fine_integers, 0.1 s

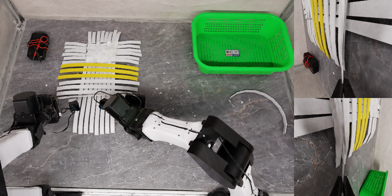R 359 35 49, 76 1 -65, 64 -14 75, 1. L 356 330 42, 74 -5 -67, -67 -13 -73, 1. Camera 4 -2 859, 40 -1 -92, 0 -100 1
35927,3548,4873,18394,16080,8556,66,35627,33038,4166,-18476,16626,-8691,75

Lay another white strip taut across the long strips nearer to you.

35435,3263,3219,19040,15481,8740,0,35791,32964,3466,-18802,15955,-9312,0
